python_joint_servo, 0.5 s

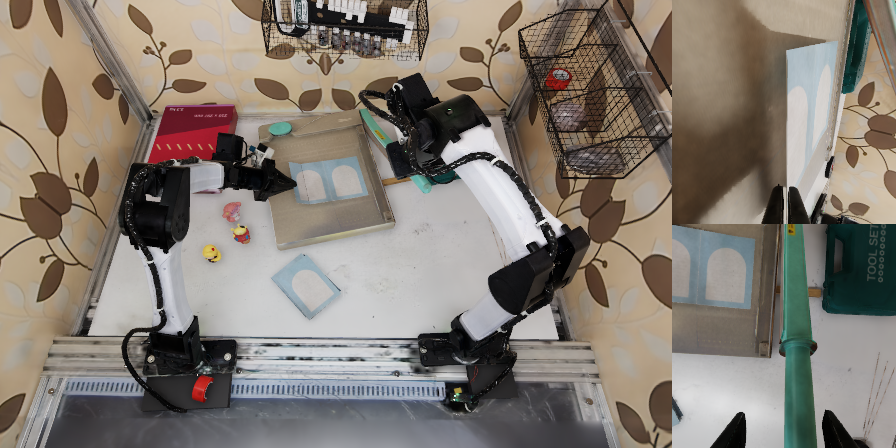R joints 26 90 100 -78 11 8, 315 -181 277, 42 0 -91, 24 -96 11, 44. L joints -12 123 74 -11 54 -37, 426 86 70, 16 -85 -50, 9 -49 87, 1. Camera -185 -30 919, 50 0 -87, -3 -100 -2
right.servo_j([0.458, 1.574, 1.743, -1.357, 0.198, 0.143])
right.gripper.move(0.044)
left.servo_j([-0.202, 2.140, 1.288, -0.186, 0.936, -0.648])
left.gripper.move(0.001)

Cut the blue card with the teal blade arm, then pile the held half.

right.servo_j([0.368, 1.697, 1.762, -1.397, 0.115, 0.116])
right.gripper.move(0.045)
left.servo_j([-0.273, 2.198, 1.339, -0.097, 0.889, -0.744])
left.gripper.move(0.000)
